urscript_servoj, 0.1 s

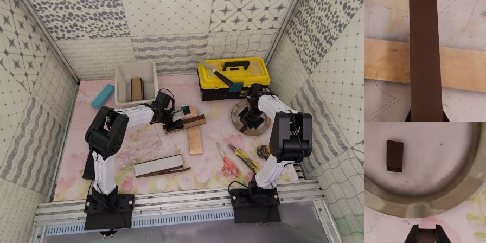R joints -3 100 67 -51 3 45, 328 -331 67, 10 -6 -99, -75 -66 -4, 20. L joints -32 117 73 -17 27 41, 355 -6 50, 12 -63 -76, -98 -18 -1, 22. Camera -158 9 920, 52 -2 -85, -4 -100 0
servoj([-0.0450, 1.7475, 1.1720, -0.8847, 0.0543, 0.7834]) # right
rq_move(200) # right
servoj([-0.5551, 2.0404, 1.2753, -0.2906, 0.4762, 0.7185]) # left
rq_move(194) # left

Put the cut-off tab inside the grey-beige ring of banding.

servoj([-0.1165, 1.7547, 1.2239, -0.8195, 0.0781, 0.5151]) # right
rq_move(255) # right
rq_move(255) # left
